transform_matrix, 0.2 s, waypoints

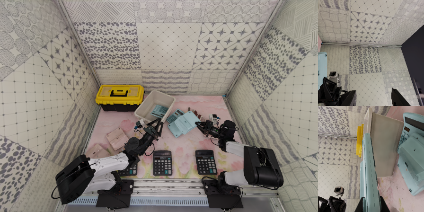R 330 -192 158, 57 81 -14, 3 -20 -98, 17. L 263 53 284, 78 -58 24, -11 26 96, 46. Camera -116 55 883, 64 1 -77, 1 -100 0
right matrix: 0.823 0.034 0.568 0.330 -0.551 -0.198 0.810 -0.192 0.140 -0.980 -0.144 0.158; gripper: 0.017
left matrix: 0.620 -0.108 0.777 0.263 0.772 0.257 -0.581 0.053 -0.137 0.960 0.243 0.284; gripper: 0.046

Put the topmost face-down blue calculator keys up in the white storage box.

right matrix: 0.895 -0.067 0.441 0.317 -0.444 -0.056 0.894 -0.183 -0.035 -0.996 -0.080 0.201; gripper: 0.000
left matrix: 0.620 -0.108 0.777 0.263 0.773 0.257 -0.581 0.053 -0.137 0.960 0.243 0.284; gripper: 0.048
